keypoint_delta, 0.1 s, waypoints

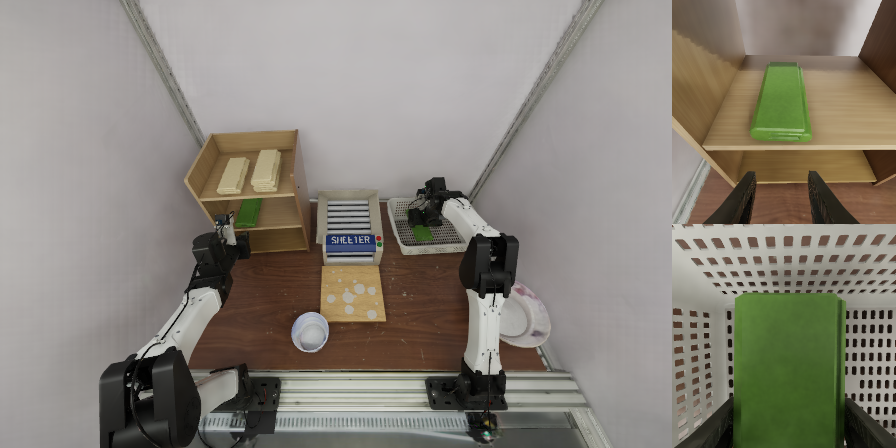R 330 715 598, -2 92 39, 100 0 4, 70. L -323 591 448, -6 36 93, 100 0 6, 42. Camera 795, -1 77 64, 100 1 0

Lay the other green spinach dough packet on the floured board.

R502453495503493510489495510 L501499500494502500503502500
